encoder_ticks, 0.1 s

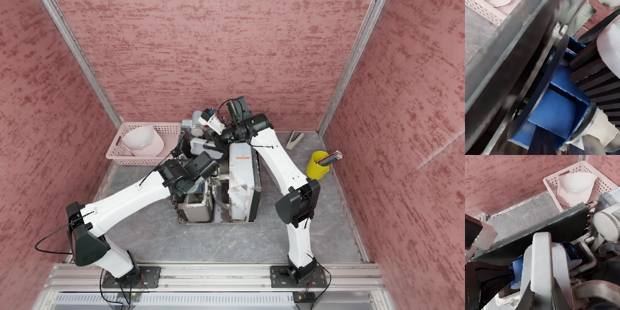R joints 28 116 130 -63 -42 -20, 377 28 313, 12 81 -58, 92 -31 -24, 15. L joints -52 92 89 -63 -35 -78, 301 77 228, 64 10 -76, 45 -85 27, 0. Camera -121 -68 885, 62 0 -79, 0 -100 0
2370,3364,3522,1332,1573,1818,15,1458,3099,3066,1327,1653,1161,0

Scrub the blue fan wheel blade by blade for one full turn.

2395,3398,3550,1354,1588,1834,0,1472,3114,3065,1339,1654,1161,0
